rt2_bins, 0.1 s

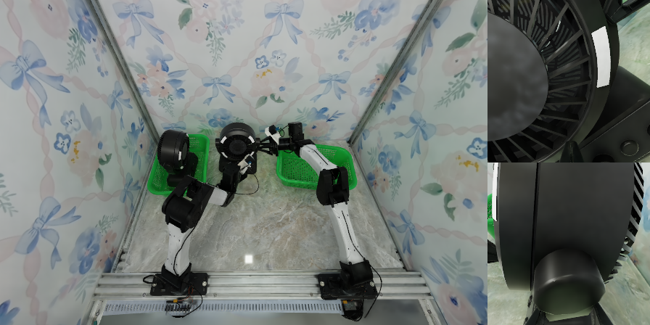R 577 -9 151, 12 97 -23, 99 -12 1, 35. L 500 99 117, 95 -17 -25, -29 -73 -62, 0. Camera -114 76 882, 63 0 -78, 0 -100 0

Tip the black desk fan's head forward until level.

0 128 128 128 128 128 128 255 132 128 126 128 127 128 255
